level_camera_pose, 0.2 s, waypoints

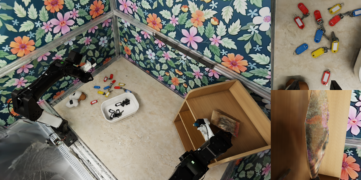R 394 654 211, 83 21 52, 18 -98 12, 0. L -292 797 629, 33 87 37, 74 0 -67, 35. Camera 1010, 0 83 56, 100 0 0
R599664303583521552518402512000 L427699407533587537574500433035

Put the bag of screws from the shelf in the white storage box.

R598656302584511552509401506000
